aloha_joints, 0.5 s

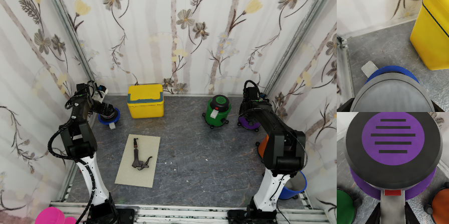R joints -2 111 90 -39 23 33, 476 -386 146, 43 -41 -80, -67 -74 2, 30. L joints 20 130 113 -44 23 32, 544 431 120, 55 -20 -81, -34 -94 1, 99. Camera -133 39 920, 63 2 -77, 2 -100 -1
[0.341, 2.271, 1.977, -0.762, 0.396, 0.556, 1.00, -0.036, 1.939, 1.566, -0.681, 0.409, 0.579, 0.30]

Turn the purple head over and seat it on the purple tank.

[0.343, 2.267, 1.970, -0.760, 0.394, 0.557, 1.00, -0.032, 1.924, 1.515, -0.613, 0.397, 0.580, 0.12]
